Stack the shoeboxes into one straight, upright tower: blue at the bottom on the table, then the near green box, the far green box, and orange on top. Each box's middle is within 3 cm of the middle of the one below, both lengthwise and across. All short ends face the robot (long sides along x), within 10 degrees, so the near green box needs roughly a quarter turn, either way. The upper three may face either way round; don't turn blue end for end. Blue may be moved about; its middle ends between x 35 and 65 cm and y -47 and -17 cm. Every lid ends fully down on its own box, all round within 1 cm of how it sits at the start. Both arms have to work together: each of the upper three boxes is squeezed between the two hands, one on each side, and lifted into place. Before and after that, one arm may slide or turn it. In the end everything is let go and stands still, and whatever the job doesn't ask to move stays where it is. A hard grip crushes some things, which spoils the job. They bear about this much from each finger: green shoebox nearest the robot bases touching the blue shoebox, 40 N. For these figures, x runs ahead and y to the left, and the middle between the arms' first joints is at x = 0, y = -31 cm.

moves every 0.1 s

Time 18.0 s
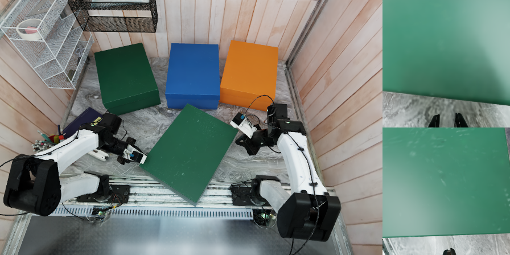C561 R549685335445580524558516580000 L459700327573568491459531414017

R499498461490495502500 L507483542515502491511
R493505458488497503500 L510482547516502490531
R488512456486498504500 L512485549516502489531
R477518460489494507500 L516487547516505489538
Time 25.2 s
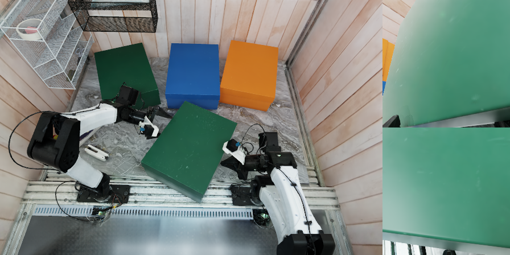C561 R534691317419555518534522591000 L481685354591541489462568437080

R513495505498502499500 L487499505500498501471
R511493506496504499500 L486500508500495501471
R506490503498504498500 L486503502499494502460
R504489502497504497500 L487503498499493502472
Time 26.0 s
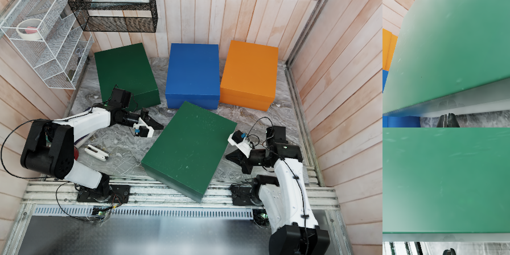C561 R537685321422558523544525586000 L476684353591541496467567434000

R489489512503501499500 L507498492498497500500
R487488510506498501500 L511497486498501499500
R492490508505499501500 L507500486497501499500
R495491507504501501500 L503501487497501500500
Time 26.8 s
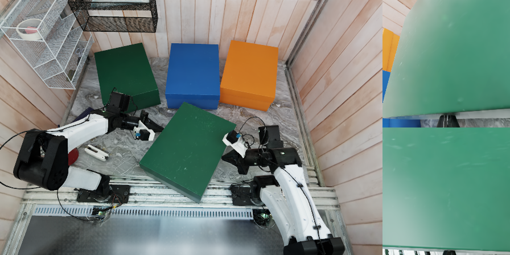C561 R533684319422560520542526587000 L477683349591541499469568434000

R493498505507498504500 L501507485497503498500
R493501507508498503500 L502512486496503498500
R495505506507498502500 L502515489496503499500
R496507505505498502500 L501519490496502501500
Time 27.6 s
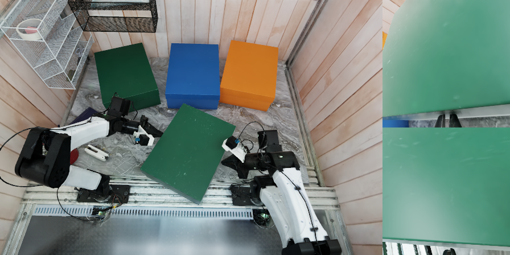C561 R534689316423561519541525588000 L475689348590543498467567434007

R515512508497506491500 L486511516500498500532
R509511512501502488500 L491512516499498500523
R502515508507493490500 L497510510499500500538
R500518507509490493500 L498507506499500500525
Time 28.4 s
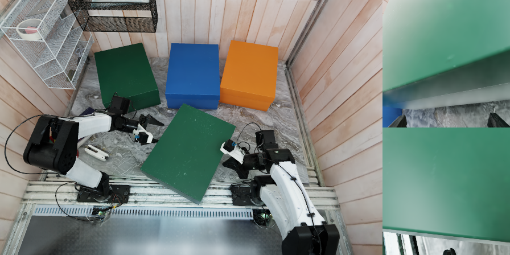C561 R536697317427567514535519592000 L473694352590543497467565432073

R499510499511488501500 L501503508501501499510
R499507500508491502500 L501504506
R500504501505495502500 L502505504500501500500
R500504500502497502500 L502508503
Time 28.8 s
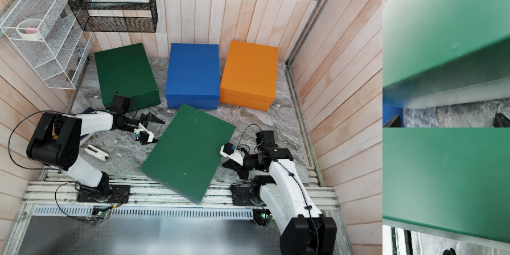C561 R536699317425565513528513595000 L474695353590543497467565432078

R500505500501498501500 L503509503498501500500
R500504499 L502506503
R500504499 L501503503
R500503499 L500500503
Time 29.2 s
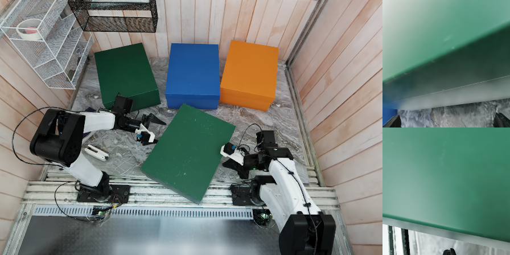C561 R536699318425565513528513595000 L474697353590543496466564431078

R499503498 L500500503
R499503498 L500500502
R499503498 L500501502
R499503499
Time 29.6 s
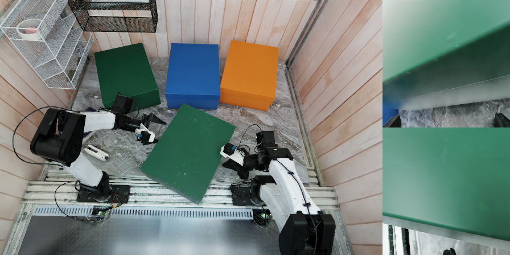C561 R536700317425565513527513595000 L474697354590543496466564431078

R500501499
R500501500
hold
hold
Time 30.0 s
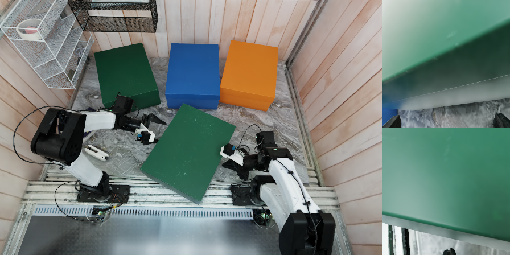C561 R536700317425565512526512596000 L475697354590543495466564431078

hold
hold
R499500503499502500500 L502499502
R497501507498504501500 L504498504501498500500
R492502506498502501500 L510498499500499500500
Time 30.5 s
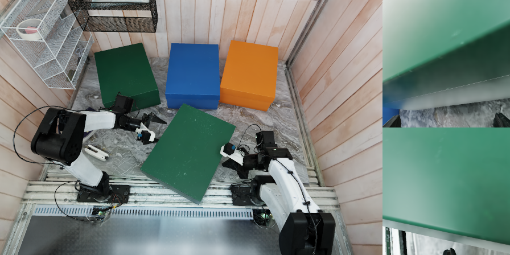C561 R536700318424564514528513595000 L475697355591542496466565432078

R487502504497500501500 L514499492
R482493507502497504500 L516496481496503497500
R481485512507497507500 L515493474493506494500
R483477519512497510500 L513487473493508492500
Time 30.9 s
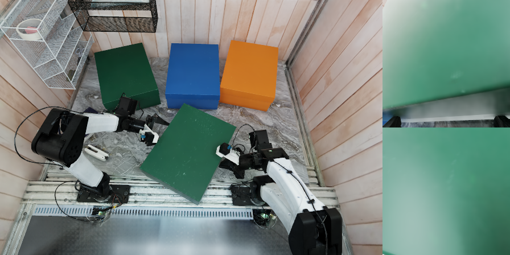C561 R532700317423563509523515596000 L479696352591541494466565432078

R482468525518497514500 L516483465491511489500
R483467525519496514500 L516483463490512489500
R483466524518496514500 L516483462489512489500
R483460519518496516500 L516476461487513489500
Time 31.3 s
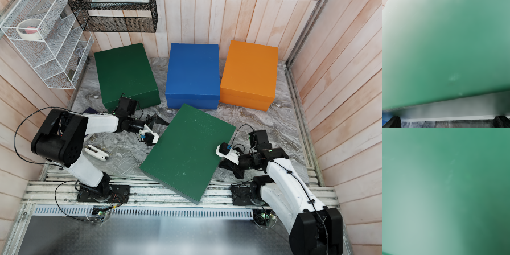C561 R532700317423563508524516596000 L479696352591541494466566432078

R483453515518496519500 L515469460485514488500
R486441515519498522500 L514453463485513487500
R488430515520500525500 L513440467486512485500
R489430519520500524500 L514436472490512484500
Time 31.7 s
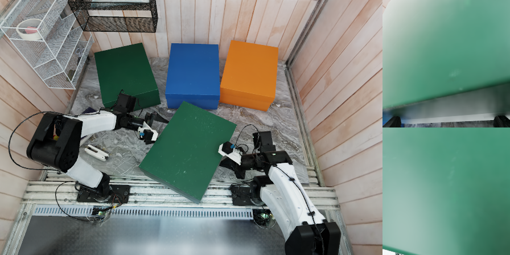C561 R532695318420557516528513595000 L479689352591541493466565432078

R490433520520498520500 L514440474493512484500
R488445516517495517500 L513457471490512485500
R487454510515493515500 L513468468489512486500
R486460507514493514500 L513475467489512486500
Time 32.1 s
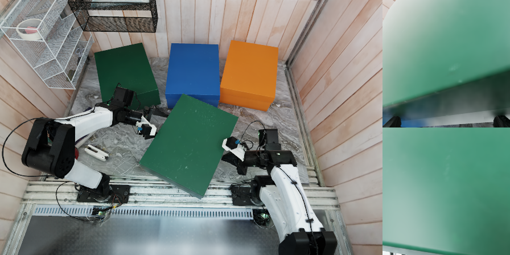C561 R533689321418553522531510594000 L479683354592539494468567433078

R487461508514493514500 L513475467489512486500
R487461508515493514500 L513475467490512486500
R487462508515493514500 L513475467490512486500
R487462508515493514500 L513475467490512486500
R487462508515493514500 L513475467490512486500
R486459506513493515500 L512474465487512487500
R486457504512492517500 L512472464485512487500
R487444505512494519500 L511457465484511487500
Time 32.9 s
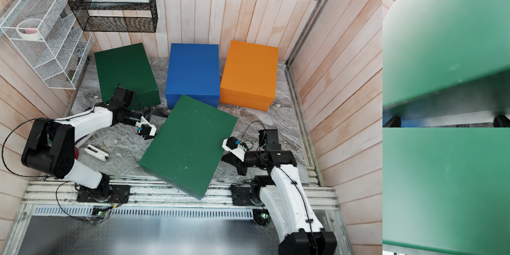C561 R533688320417552521531512594000 L479682353592539493467565431078

R489431509513495521500 L511442467484511486500
R490416519517496521500 L512427476487509485500
R490428516516495519500 L512440474487510486500
R490427519517494518500 L512441477487509486500
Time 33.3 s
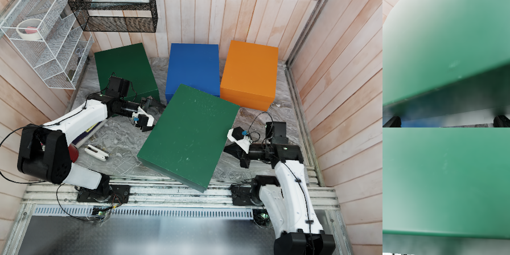C561 R533675325415545527534509593000 L479669356593538496470566431078

R491431527515493517500 L514445486487509486500
R492426541516493517500 L515439498490508485500
R491435547515492516500 L516446504492508485500
R489447546515490514500 L517458505492509485500
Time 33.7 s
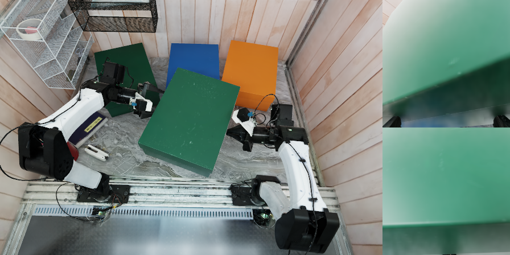C561 R535664338413539530535507593000 L478657365593536501475568431078

R488457537513489513500 L518469500491510486500
R487462537513490513500 L520473501491510486500
R486465538513490512500 L521475503493511486500
R485465535513489512500 L521475502494511486500
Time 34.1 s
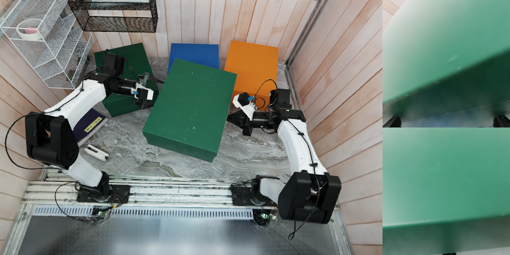C561 R536663352412538529535509593000 L478656375594535505479566428078

R484467537512489512500 L522477504494511486500
R482469537511489512500 L522478505495510486500
R481470533510489512500 L523479504495511486500
R480470534510489512500 L523480507495511487500
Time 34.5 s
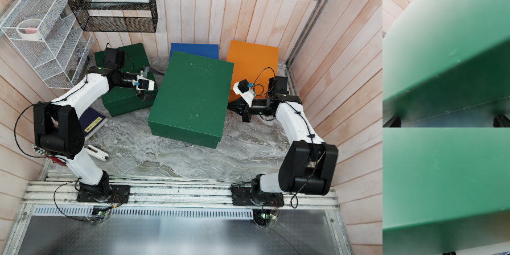C561 R537664366412537529535509593000 L478656385595532507484566427078

R478470534509488512500 L524480509496510487500
R476470531508488512500 L524481508496510488500
R474472531507488512500 L524482509497510488500
R473472531507488512500 L524483511497510489500
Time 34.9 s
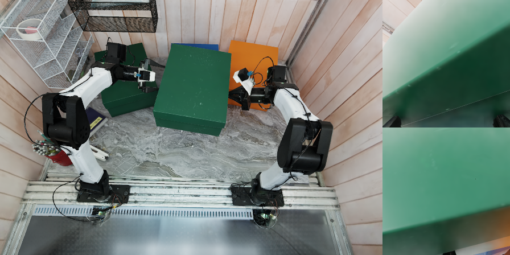C561 R539664380412536530535508593000 L478656395596528509488566426078

R471472528506487512500 L524484511498509490500
R469473528506487512500 L524486513498508491500
R467473528505487512500 L524488515498508492500
R466473525505486512500 L524490515498508493500
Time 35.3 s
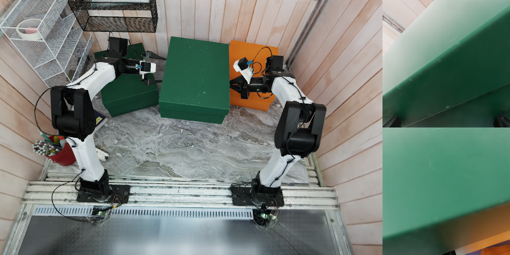C561 R540665395411534531536508593000 L479656405597524510492566425078

R464474526504486512500 L523492518498507493500
R463475525504486512500 L523494518497506494500
R463475522503486512500 L524495517497505495500
R461476522503486512500 L524498519497504496500
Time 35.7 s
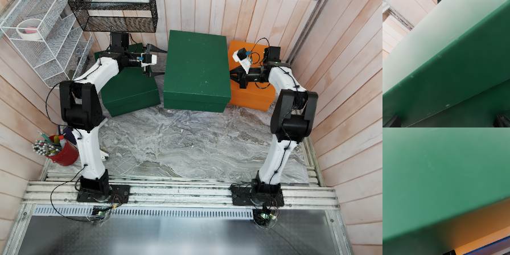C561 R540666409411532531535507593000 L479656416597521511495565424078

R460476523502486512500 L524499521497504496500
R459476520501487512500 L525500520496503497500
R458477521502487511500 L525503521497503498500
R457478520503487511500 L525504521498503498500
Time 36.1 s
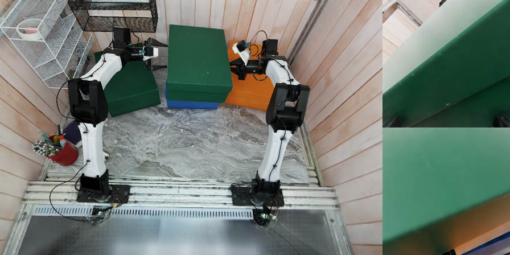C561 R541667422411530533536508593000 L480657427597519514498565424078

R457477520504486510500 L525503520499502499500
R456481513505486510500 L526509515499503499500
R456484506506486509500 L526512510500503500500
R456485500507487509500 L527516507500503500500
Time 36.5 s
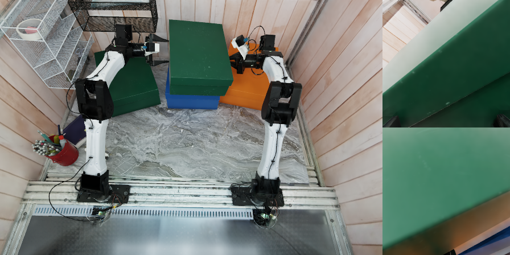C561 R541670433410529534537506593000 L480658434597518515499567425078

R456483498508486509500 L527514505501503500500
R455480496509486508500 L527510502502503500500
R456483492507487507500 L528508498502503501500
R457486488505487506500 L529509494501504501500
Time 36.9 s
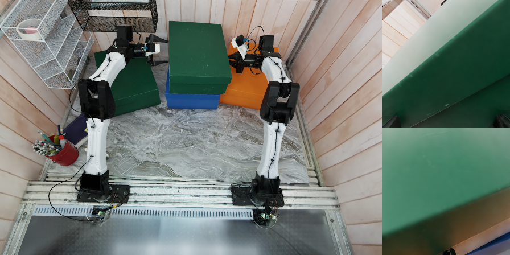C561 R541670435410526534536504593000 L480661437597518517501567426078

R457489485504488506500 L530510492500504501500
R457492484503488506500 L530512491499504501500
R457494483502488506500 L530514490499504501500
R458494482500489505500 L530515489499505501500
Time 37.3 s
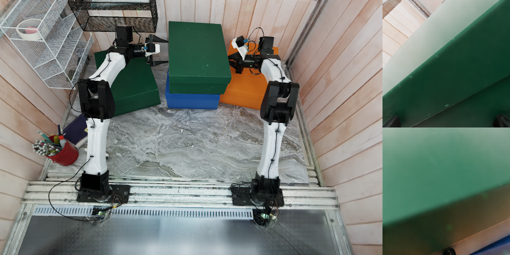C561 R540671436408523533535502594000 L479662438597518518501567426078

R458494482499489504500 L531513489499505501500
R458493482498490503500 L532510488499506500500
R459492482498490503500 L532510488499506500500
R459492482498490503500 L532510488499506500500
